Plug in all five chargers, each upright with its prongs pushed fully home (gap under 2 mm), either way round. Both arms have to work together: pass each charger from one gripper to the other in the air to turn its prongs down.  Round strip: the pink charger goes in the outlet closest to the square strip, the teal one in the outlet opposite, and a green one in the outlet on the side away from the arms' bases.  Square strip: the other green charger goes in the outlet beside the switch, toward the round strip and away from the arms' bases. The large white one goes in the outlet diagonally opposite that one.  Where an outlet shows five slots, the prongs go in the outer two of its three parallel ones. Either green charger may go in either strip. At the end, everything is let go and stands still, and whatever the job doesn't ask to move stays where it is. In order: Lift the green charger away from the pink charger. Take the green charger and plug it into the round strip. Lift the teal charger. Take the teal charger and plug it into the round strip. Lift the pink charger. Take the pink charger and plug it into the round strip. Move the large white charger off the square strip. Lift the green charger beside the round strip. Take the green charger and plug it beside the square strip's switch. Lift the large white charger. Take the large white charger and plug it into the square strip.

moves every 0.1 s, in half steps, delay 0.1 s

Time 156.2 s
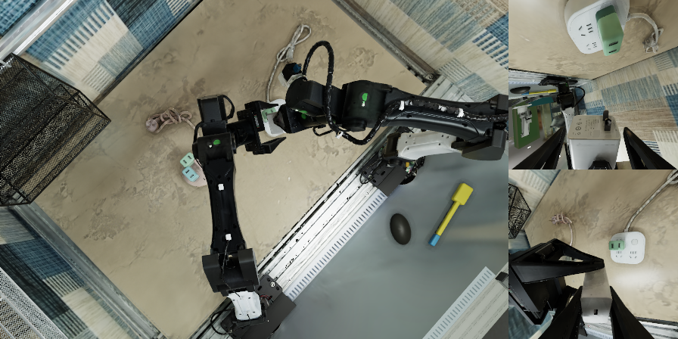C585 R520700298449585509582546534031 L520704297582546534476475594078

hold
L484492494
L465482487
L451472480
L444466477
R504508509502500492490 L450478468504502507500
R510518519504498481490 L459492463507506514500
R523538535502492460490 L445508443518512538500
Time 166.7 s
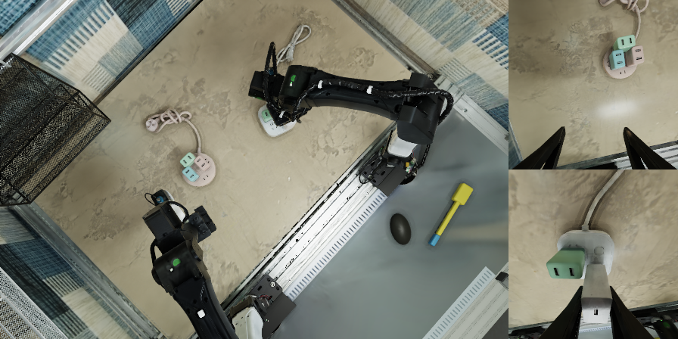C585 R526730308501600501589499545031 L462711233487597521584500554078

R505496497
R503496498
R503496498
R503496498
R505496497499498498490
R506496498
R504496499
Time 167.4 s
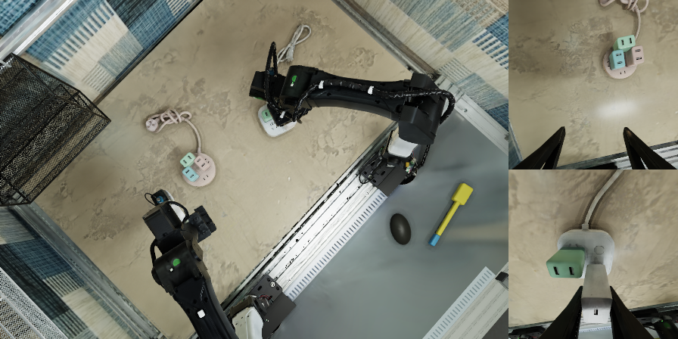C585 R526730307501600500589499545031 L462711233487597521584500554078

R504496499
R503496498
R503496498
R503496501
R499496503
R498496504
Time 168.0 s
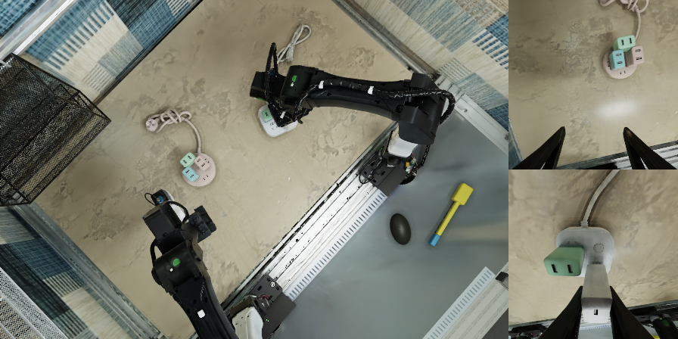C585 R527730307502600499589499546031 L462711233487597521584500554078

R498496504
R498496504
R498496501
R498496501
R497496502
R499502503
R499506503501502497490
R498512504
R497518502
R497518502
R497516502
R497516502
R497516502
R497516502
R498516504
R498516504
R499516503
R500512500
R500506500
hold
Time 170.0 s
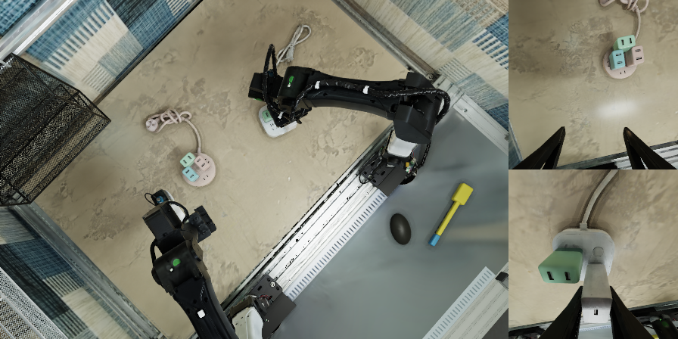C585 R527732307504600499589497546031 L462711233487597521584500554078

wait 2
R500510500
R502518499499502503490
R502522499
R502526499501502504490
R499520498
R499522498
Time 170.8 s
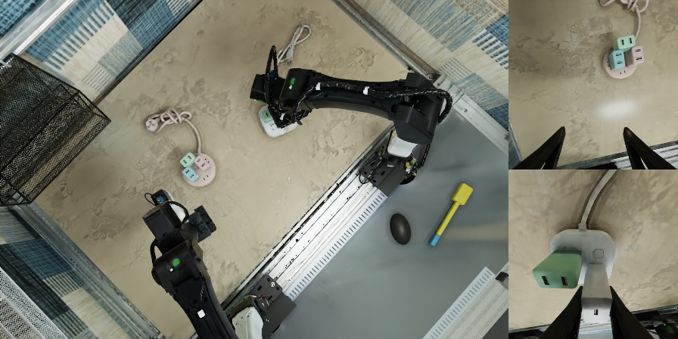C585 R528734307502600500589498545031 L462711233487597521584500554078

R499528498
R500534500
R500536500
R499536498
R499536498
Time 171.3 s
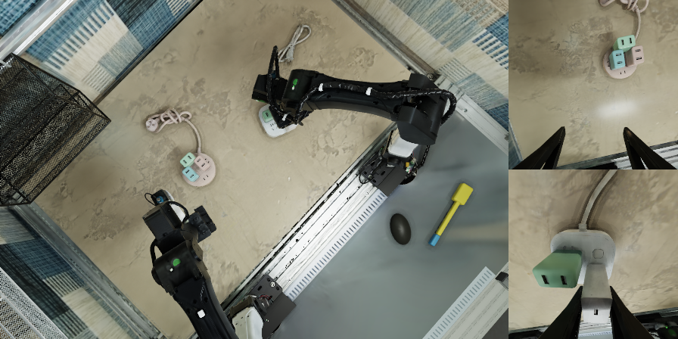C585 R528734307500600500589500545031 L462711233487597521584500554078

R499536498
R499536498
R499536498
R499534498
R499536498
R499536498
R499536498
R499534498
R499536498
R499536498
R500536500
R500520500499500498514
R500504500500500500508
R499492498500500500507
R496472501
R496460501
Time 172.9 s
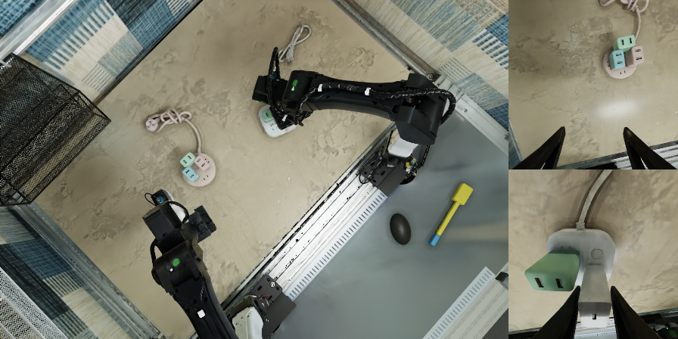C585 R528735307501600500589499545039 L462711233487597521584500554078

R494448502
R494438502
R496430501
R498418501
R502408499
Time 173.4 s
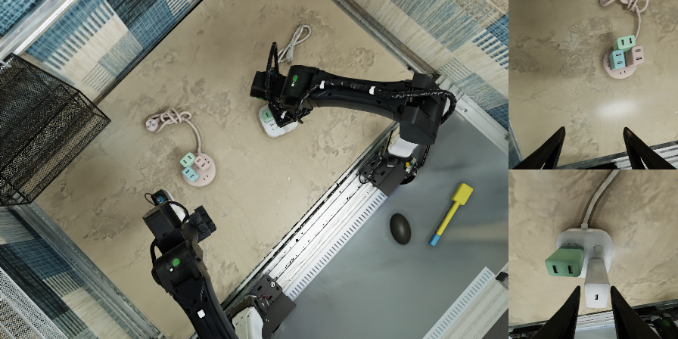C585 R527729307501600500589499545039 L462711233487597521584500554078

R512414497
R522422493
R548436485
R561442479
R562452481
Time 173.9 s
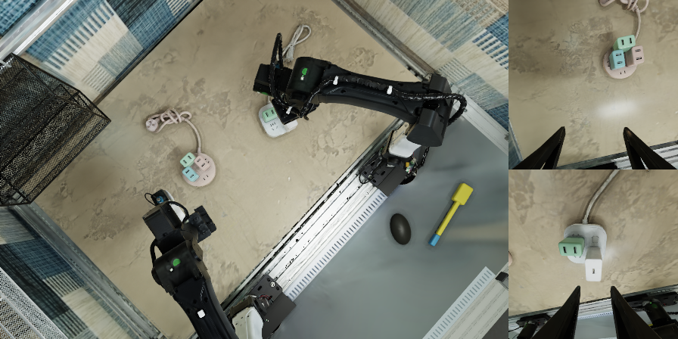C585 R530717306500600500589499545039 L462711233487597521584500554078

R559466480
R537482487
R520490494
R508492497
R504492499
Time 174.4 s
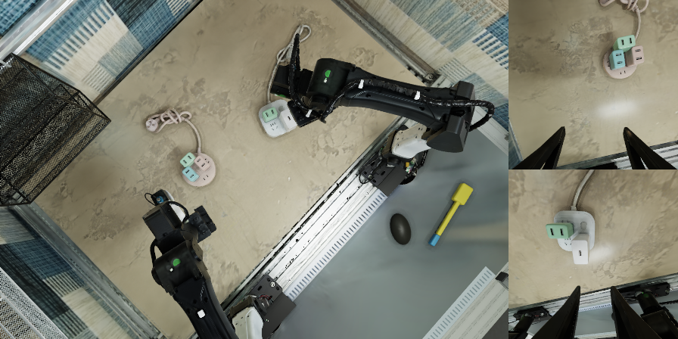C585 R538713304501600500590499544039 L462711233487597521584500554078

R503492498
R504490499
R503490498
R503492498
R502494499
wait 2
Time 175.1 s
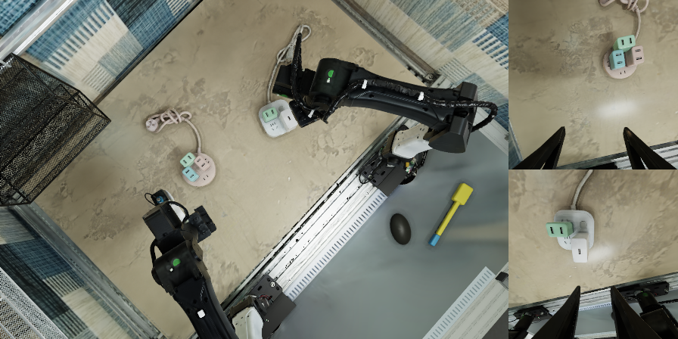C585 R539712303500600500590500544039 L462711233487597521584500554078

hold
hold
hold
hold
hold
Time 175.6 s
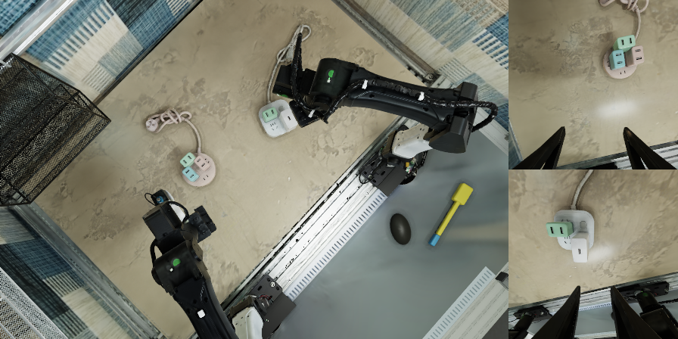C585 R539712303500600500590500544039 L462711233487597521584500554078

hold
hold
hold
hold
hold
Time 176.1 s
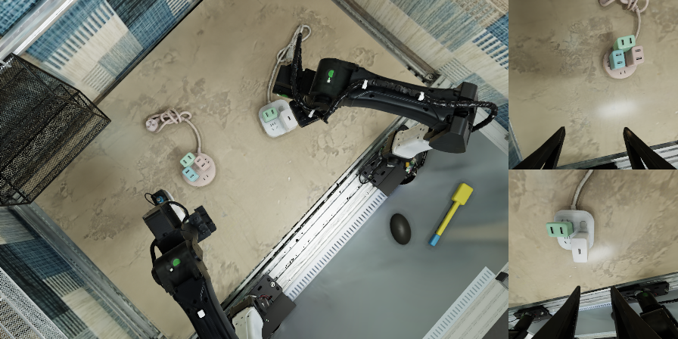C585 R539712303500600500590500544039 L462711233487597521584500554078

hold
hold
hold
hold
hold
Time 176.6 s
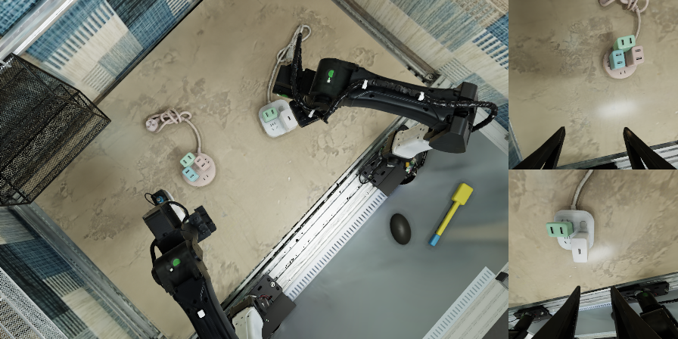C585 R539712303500600500590500544039 L462711233487597521584500554078

done
